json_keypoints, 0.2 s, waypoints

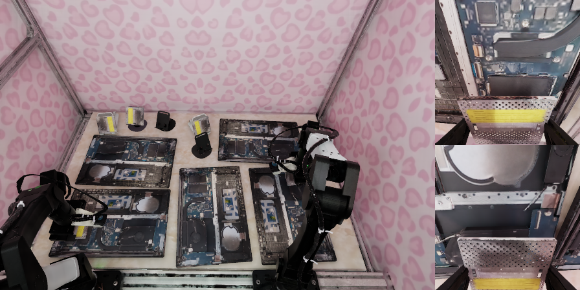R 361 -401 59, 8 -5 -100, 100 4 8, 78. L 165 379 50, 5 11 -99, -100 -1 -5, 78. Camera -139 -80 882, 62 -2 -79, -1 -100 2
{"right": {"points": [351.7, -395.3, 178.5, 312.6, -402.6, 55.2, 410.1, -398.8, 62.9]}, "left": {"points": [159.7, 365.6, 169.3, 116.2, 378.7, 47.9, 214.1, 379.4, 52.5]}}

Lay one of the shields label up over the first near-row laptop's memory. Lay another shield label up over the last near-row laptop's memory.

{"right": {"points": [342.1, -393.9, 168.3, 299.3, -397.2, 48.2, 385.7, -392.7, 48.4]}, "left": {"points": [151.6, 365.2, 168.6, 108.3, 376.6, 49.0, 195.3, 376.6, 49.2]}}
